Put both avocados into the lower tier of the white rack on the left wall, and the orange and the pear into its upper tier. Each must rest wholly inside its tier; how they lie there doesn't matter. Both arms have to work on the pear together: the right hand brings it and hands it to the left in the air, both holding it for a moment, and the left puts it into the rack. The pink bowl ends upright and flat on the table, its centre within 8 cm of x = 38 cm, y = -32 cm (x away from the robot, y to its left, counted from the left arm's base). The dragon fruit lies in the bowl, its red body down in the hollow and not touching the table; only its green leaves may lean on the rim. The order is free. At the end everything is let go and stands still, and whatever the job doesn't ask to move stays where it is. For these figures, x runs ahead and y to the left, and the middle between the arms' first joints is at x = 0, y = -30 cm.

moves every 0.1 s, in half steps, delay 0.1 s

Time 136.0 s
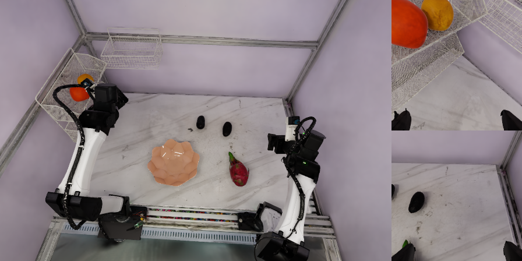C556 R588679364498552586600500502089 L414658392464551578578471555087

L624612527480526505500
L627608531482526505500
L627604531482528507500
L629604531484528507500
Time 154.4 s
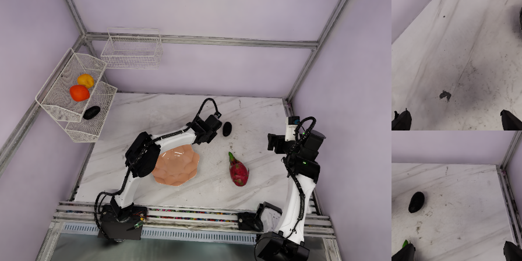C556 R588679364498552586600500502089 L514722402506570571576543452086

L650530493490492419505
L620512497491494432500
L596504499492496444500
L560498500493496462500
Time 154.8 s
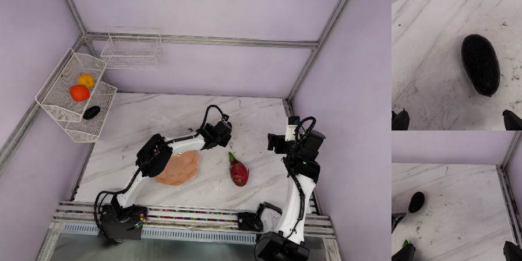C556 R588679364498552586600500502089 L533729400526569568587513453091

L538498501496498476500
L524500500499500484500
L518502501499500490500
L516506499499500492500
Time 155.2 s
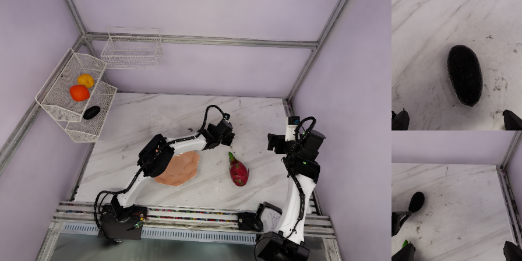C556 R588679364498552586600500502089 L538728400532567567589503454091

L514508499500500494500
L512506499
L510502499
L506498502
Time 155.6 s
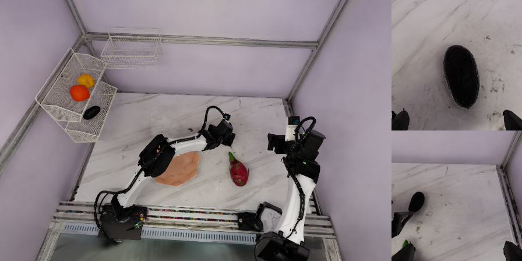C556 R588679364498552586600500502089 L539729400533566567589501454091

L504496502
hold
hold
hold
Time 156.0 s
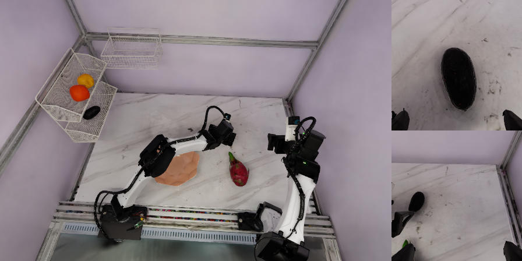C556 R588679364498552586600500502089 L540728400534566567589500454091

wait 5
L509514515500496500500
L518526529500492500500
L525540542498490502500
L517550545496488504500
L507548544496488506500
